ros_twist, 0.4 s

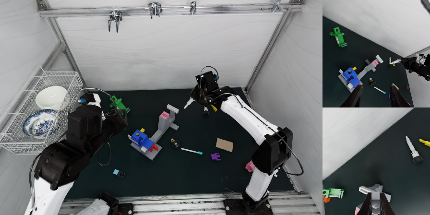R 469 -119 253, 72 9 -69, -37 -79 -49, 11. L 228 217 413, 86 -26 -44, 4 -82 56, 45. Camera -129 82 875, 64 -2 -77, -4 -100 -1

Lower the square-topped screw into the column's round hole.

right_twist: {linear: {x: -0.022, y: 0.123, z: 0.032}, angular: {x: -0.21, y: -0.22, z: 0.31}}
right_gripper: {position: 0.000}
left_twist: {linear: {x: 0.001, y: -0.001, z: -0.001}, angular: {x: 0.00, y: 0.00, z: 0.00}}
left_gripper: {position: 0.045}
